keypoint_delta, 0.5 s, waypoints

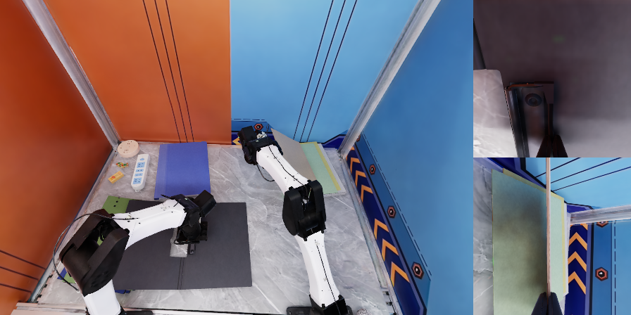R 184 672 600, 68 52 52, 58 -81 6, 2. L -143 819 301, 0 100 0, 100 0 4, 4. Camera 835, 1 76 65, 100 -1 0

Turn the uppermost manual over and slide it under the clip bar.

R484390430457528508458541509 L500500501496500498505500498
